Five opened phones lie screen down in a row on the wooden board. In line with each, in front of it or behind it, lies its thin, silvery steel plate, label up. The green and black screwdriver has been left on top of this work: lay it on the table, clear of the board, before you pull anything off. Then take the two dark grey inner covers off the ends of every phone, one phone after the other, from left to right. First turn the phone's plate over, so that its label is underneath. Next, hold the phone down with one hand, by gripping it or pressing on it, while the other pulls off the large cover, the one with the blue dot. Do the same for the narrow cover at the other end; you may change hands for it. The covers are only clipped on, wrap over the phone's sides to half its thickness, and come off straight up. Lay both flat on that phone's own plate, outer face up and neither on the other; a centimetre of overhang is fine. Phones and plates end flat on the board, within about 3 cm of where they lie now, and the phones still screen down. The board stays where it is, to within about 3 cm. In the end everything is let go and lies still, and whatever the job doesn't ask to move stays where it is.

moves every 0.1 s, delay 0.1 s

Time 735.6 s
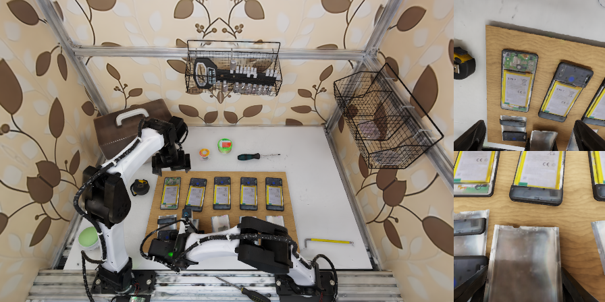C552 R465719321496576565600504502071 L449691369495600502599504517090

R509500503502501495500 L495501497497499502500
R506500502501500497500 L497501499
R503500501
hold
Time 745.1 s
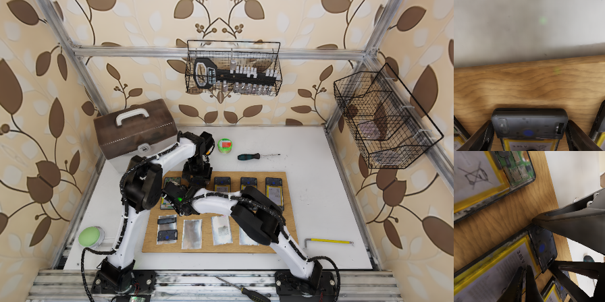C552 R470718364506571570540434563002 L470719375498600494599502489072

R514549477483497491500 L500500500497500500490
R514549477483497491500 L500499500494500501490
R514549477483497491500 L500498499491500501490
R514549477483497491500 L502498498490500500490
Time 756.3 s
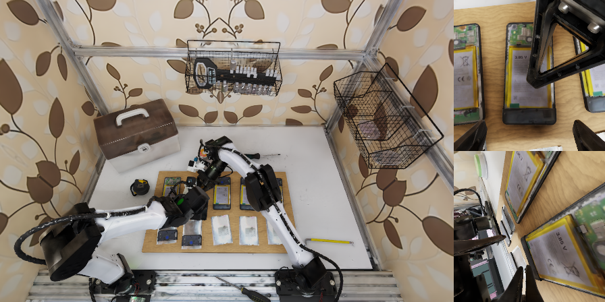C552 R469711356440558445544582538002 L467712344504583555599502489088

R497509502502500501500 L504510508
R495514502 L503518506
R495518501 L501522501
R495519500 L502520498499502500500
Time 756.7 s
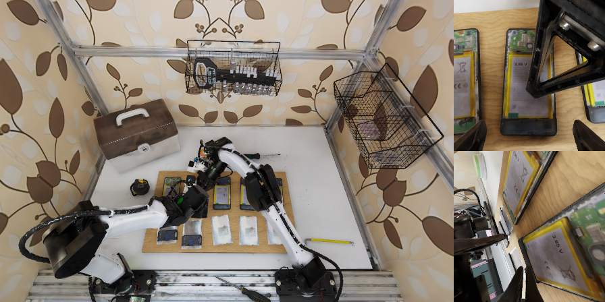C552 R469713356439558445543582538002 L467714347505582557600501491088

R496517500500500500500 L503515498
R496513500 L504513499499501499500
R498513500500500498500 L503513498
R500513500501500497500 L501513497498501501500
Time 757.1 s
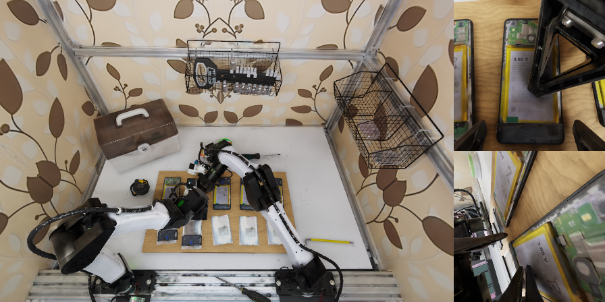C552 R469717356439558445543582538002 L467718347505582557600501490088

R504522500502499493500 L500511496
R509533500503499490500 L501508496
R514544500504498486500 L501506497
R519555500505497482500 L501505496
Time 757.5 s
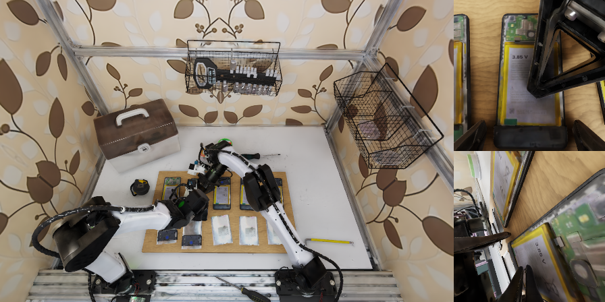C552 R469718356439557445543582537002 L467720347504582557600502490088

R519554500506496481500 L501506496
R519554500506496481500 L501506496
R519554500506496481500 L500505497
R518554500506496481500 L500504497
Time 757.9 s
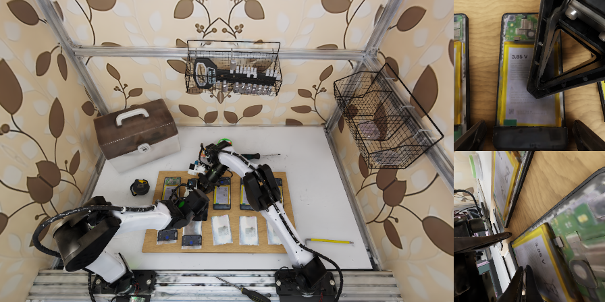C552 R469718356439556445543583537002 L467720347504582557600501490088

R518554500506496481500 L499504497
R519554500506496481500 L499504497
R519554500506496481500 L499504497
R518554500506496481500 L499504497
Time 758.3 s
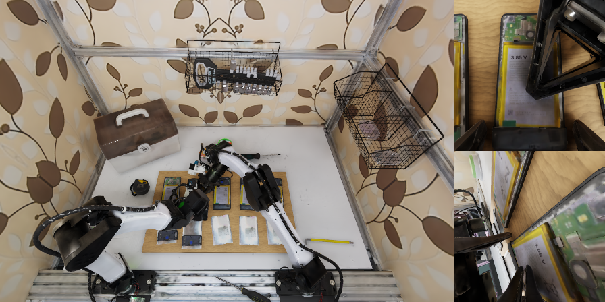C552 R469718356439556445543583537002 L467720347505582557600501490088

R518554500506496481500 L498504497
R519554500506496481500 L499499497
R518554500506496481500 L499495496
R519554500506496481500 L500496496
R519554500506496481500 L500495497
R518554500506496481500 L500495497
R518554500506496481500 L500495497
R519554500506496481500 L500495497
R519554500506496481500 L500495497
R518554500506496481500 L500495498
R519554500506496481500 L500496499
